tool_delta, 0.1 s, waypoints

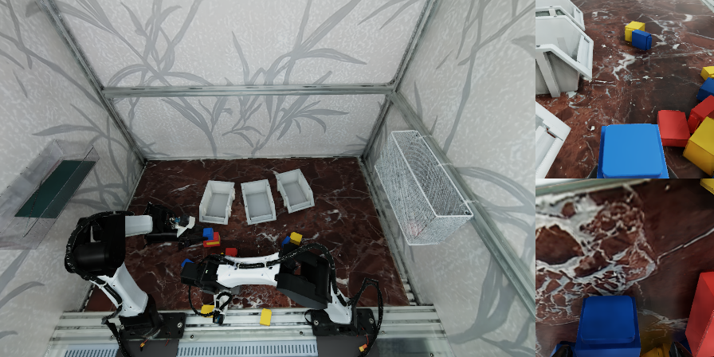R -140 846 232, 1 97 26, -99 -2 13, 57. L -244 807 388, 95 28 11, 11 -1 -99, 31. Camera 886, -1 78 63, 100 1 0

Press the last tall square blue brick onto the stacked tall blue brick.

R504495510503500500501 L500500500501499500469
